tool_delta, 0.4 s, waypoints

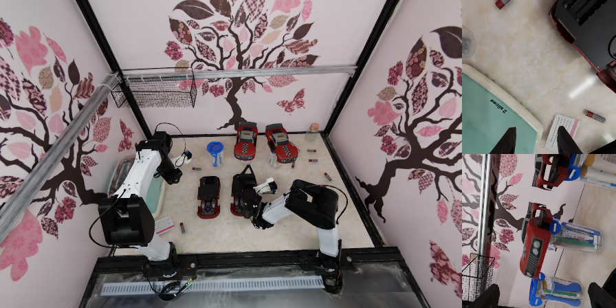R 69 694 484, 13 0 99, 23 97 -3, 80. L -268 679 452, 0 98 18, 72 12 -68, 40. Camera 860, -2 76 65, 100 3 0

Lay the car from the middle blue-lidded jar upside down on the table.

R461483530502503528499 L500499500501500499499
